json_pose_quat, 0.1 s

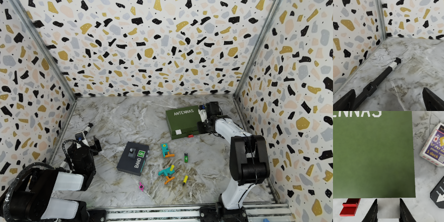R 413 -272 91, 46 9 -88, 20 -98 1, 28. L 327 354 120, 88 42 -22, 41 -91 -11, 93. Camera -119 -55 884, 64 -2 -77, -3 -100 0
{"right": {"position": [0.413, -0.272, 0.091], "rotation": [0.021, -0.965, -0.098, -0.242], "gripper": 0.028}, "left": {"position": [0.327, 0.354, 0.120], "rotation": [0.175, -0.770, -0.130, -0.600], "gripper": 0.093}}

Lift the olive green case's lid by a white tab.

{"right": {"position": [0.446, -0.266, 0.153], "rotation": [0.027, -0.946, -0.092, -0.308], "gripper": 0.025}}
